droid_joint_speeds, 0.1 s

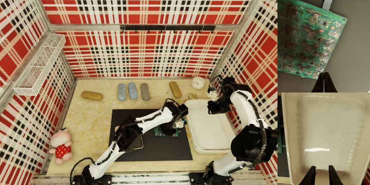R joints -13 92 86 -74 -2 -17, 314 -361 174, 16 2 -99, 9 -100 0, 20. L joints -59 140 127 -77 -1 17, 250 -103 56, 1 -1 -100, -97 -25 -1, 3. Camera -128 80 895, 64 -3 -77, -2 -100 1

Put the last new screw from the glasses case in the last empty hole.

[0.00, 0.00, 0.00, 0.00, 0.00, 0.00, 0.78, 0.00, 0.03, 0.07, -0.05, 0.00, 0.00, 1.00]
